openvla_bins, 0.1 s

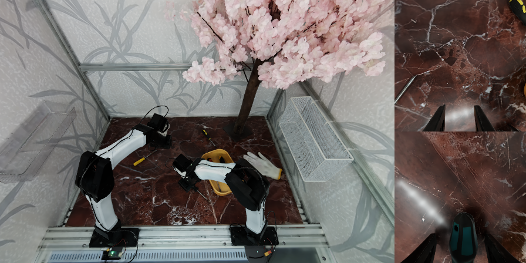R -47 272 903, -17 49 85, 67 -57 47, 58. L -163 71 929, 22 28 93, 97 5 -24, 35. Camera 884, 0 -64 -77

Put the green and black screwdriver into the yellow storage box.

128 128 128 128 128 128 157 128 128 128 128 128 128 97
